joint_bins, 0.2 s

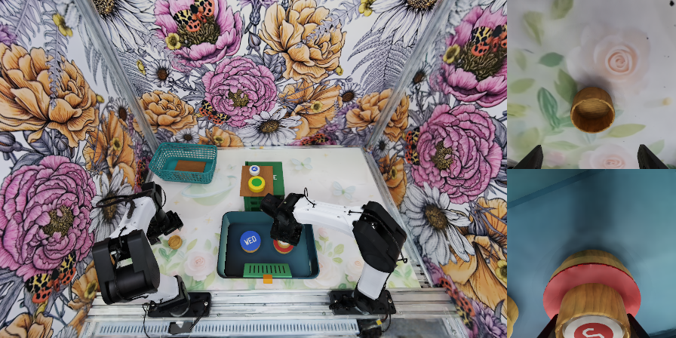R joints 50 104 70 -57 -1 70, 202 -61 60, -1 -1 -100, -34 -94 1, 50. L joints 18 84 53 -60 0 -20, 220 374 81, 0 0 -100, 61 -79 0, 75. Camera -133 47 886, 64 1 -77, -1 -100 -2

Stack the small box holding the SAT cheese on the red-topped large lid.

128 127 127 128 128 128 182 126 129 120 138 128 126 205
